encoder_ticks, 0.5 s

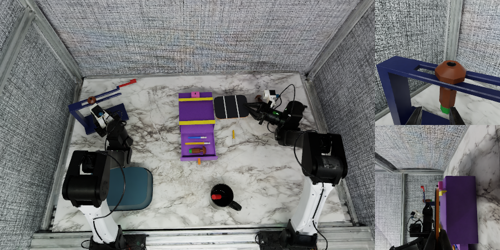R joints -6 131 68 56 -65 83, 511 -207 105, 50 86 -7, -1 -7 -100, 4. L joints -2 118 48 68 -46 -2, 478 404 134, 73 69 -2, 69 -73 2, 29. Camera 32 49 914, 44 -1 -90, -2 -100 0
1978,3539,2824,2686,1305,2991,4,2023,3388,2595,2825,1520,2022,29

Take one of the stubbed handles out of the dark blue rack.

1978,3539,2824,2684,1305,2991,0,2027,3414,2606,2855,1556,2038,30
